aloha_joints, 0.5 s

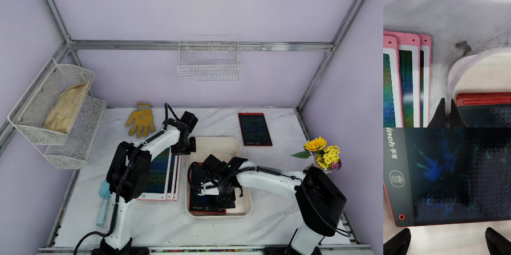R joints 50 99 65 -50 7 -43, 223 -69 55, 15 -1 -99, 99 3 15, 91. L joints -29 121 97 -51 0 -30, 410 76 69, 23 -13 -97, 1 -99 13, 4. Camera -126 65 895, 63 -1 -77, -1 -100 1
[-0.510, 2.118, 1.692, -0.884, -0.007, -0.531, 0.04, 0.865, 1.732, 1.141, -0.871, 0.131, -0.744, 0.95]

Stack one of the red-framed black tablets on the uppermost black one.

[-0.510, 2.118, 1.692, -0.884, -0.007, -0.531, 0.00, 0.920, 1.790, 1.161, -0.902, 0.064, -0.651, 0.96]
